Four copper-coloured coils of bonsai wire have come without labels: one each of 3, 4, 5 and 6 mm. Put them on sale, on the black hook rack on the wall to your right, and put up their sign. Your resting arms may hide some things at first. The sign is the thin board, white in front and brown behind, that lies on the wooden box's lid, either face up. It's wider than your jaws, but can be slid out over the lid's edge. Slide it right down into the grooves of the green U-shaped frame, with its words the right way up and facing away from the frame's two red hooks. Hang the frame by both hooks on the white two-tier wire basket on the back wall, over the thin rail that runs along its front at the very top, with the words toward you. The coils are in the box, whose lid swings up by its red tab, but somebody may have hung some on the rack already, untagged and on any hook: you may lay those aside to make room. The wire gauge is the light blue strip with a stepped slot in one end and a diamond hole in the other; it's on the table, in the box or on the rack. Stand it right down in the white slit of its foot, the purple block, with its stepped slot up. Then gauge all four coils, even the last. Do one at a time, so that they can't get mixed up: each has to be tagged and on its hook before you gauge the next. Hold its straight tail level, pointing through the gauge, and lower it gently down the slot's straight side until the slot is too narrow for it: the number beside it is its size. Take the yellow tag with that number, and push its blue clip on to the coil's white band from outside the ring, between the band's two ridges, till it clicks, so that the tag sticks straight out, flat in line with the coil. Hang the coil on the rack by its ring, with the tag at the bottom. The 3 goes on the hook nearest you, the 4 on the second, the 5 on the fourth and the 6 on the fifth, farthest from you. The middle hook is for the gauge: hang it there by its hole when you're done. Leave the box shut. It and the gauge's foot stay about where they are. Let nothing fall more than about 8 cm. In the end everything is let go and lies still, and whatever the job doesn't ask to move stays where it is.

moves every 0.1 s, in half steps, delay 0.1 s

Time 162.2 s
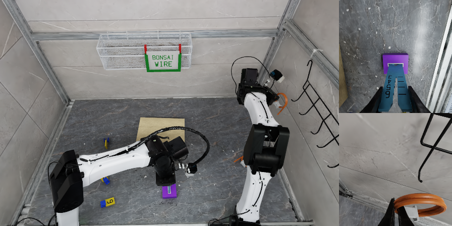C550 R621657401592534521529481406007 L500696324515599501506500400038

L503506500
L503506500
R490510477498502516494 L503504500499500502519
R479520453495502532494 L502502501499500502519
R457526438492502542494 L502502501499500502517
R440528427491504547494
R438520433493504541494 L498496499
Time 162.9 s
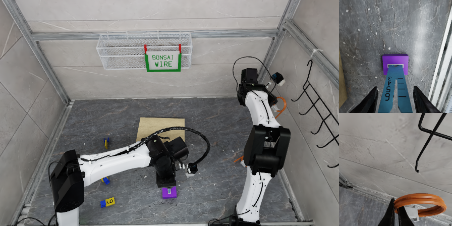C550 R617661395585548519531482407007 L500696324515599500506499400055

R427520434493504541494 L497494500
R423524434493504541494 L497492500
R423524434493504541494 L497488500
R421522432492506539494 L494474501
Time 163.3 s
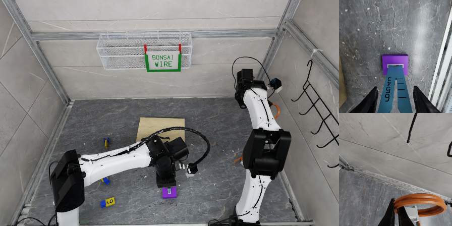C550 R606663388575564517534486407007 L500697324515599500506499400055

R418522430492506539494 L494462501
R417526431489506540494 L494452501
R415528430489506540494 L489438501501498498500
R415530427486506540494 L480426502
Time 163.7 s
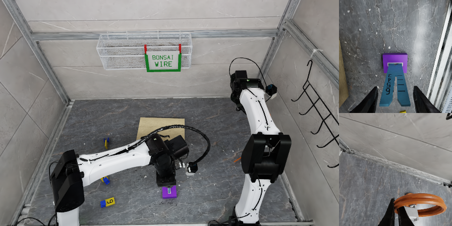C550 R594665381562577516535491407007 L500693324514599500506499400055

R413534426485506539494 L474416500500494497500
R439530439485504529494 L476428501500496497500
R436532439485504529494 L469442501497488490500
R433532437485504532494 L465452503496482486500
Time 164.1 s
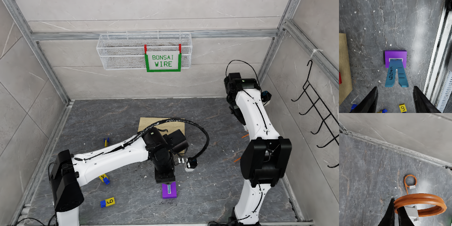C550 R583667375550586514535495407007 L498687324514599499508498400055

R418534430483504535494 L461456505494474482500
R435526441485504529494 L473462505497480485500
R435526441485504529494 L479464504496480482500
R430530437484506530494 L481468505498478480500
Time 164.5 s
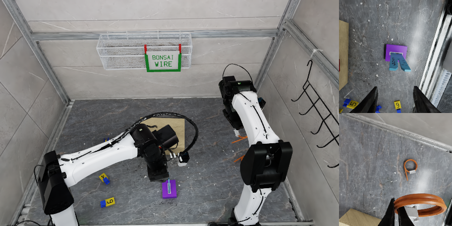C550 R573669369537592512535498407007 L493684325519598497518493402055

R419534428481504534494 L474468507496474479500
R433526439483504528494 L481464508498478480500
R433526439483504528494 L485462509499478479500
R430526437482506529494 L484466508497478478500
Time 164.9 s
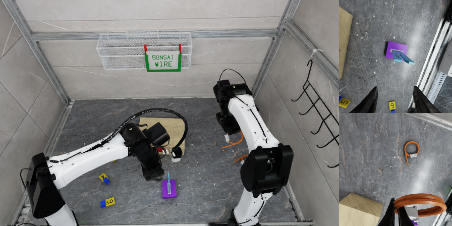C550 R563672363524597509535500406007 L489683326526597496529489405055

R417532431482504532494 L475468509496474479500
R433526442485504526494 L481466508498480480500
R433524442485504526494 L485464509499480479500
R429524444485506529494 L484466508499478479500
